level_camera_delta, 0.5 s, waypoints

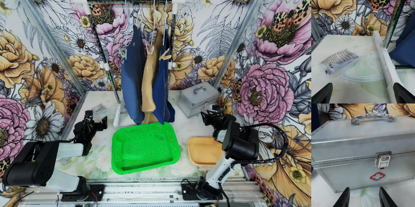R 344 695 510, -30 23 92, 95 4 30, 45. L -373 687 458, 2 27 96, 100 -3 -1, 93. Camera 795, 0 76 65, 100 0 0

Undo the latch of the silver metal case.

R536485526508482503499
